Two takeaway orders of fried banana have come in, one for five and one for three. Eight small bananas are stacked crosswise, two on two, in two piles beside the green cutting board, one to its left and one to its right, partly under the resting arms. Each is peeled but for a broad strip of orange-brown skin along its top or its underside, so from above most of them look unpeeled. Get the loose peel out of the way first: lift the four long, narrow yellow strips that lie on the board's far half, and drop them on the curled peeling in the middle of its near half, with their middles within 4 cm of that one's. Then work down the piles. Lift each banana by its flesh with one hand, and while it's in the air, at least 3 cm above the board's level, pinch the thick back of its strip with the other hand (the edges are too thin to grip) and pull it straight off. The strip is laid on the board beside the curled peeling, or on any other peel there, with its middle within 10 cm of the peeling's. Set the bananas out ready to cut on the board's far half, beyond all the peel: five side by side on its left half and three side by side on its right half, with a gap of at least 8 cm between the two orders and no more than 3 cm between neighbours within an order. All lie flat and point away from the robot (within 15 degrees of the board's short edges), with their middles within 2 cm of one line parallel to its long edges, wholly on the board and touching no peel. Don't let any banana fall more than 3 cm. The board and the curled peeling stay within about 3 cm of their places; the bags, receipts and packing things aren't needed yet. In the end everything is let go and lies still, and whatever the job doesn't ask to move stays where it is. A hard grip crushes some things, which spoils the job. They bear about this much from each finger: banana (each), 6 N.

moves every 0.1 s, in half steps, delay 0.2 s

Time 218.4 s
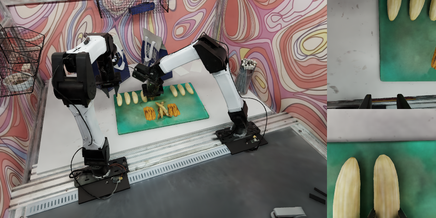C542 R483672465489588547598500522026 L442640426500600501597500524030

R500498500501500498507
R501496503
R501496503
R499496502
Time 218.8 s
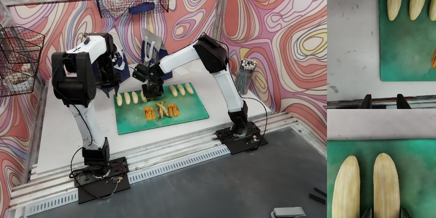C542 R483672465489588546598500522035 L442640426500600501597500524030

R496476500
R492454498
R489432496
R489418491
R501410482
